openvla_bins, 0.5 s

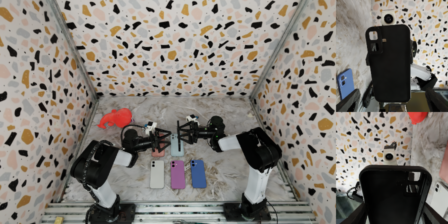R 61 107 852, -100 1 1, 1 68 73, 74. L 2 130 823, 97 -18 16, 1 -65 -76, 93. Camera 893, 1 -64 -77

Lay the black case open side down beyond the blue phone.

128 127 128 126 128 128 183 128 128 128 128 128 128 255
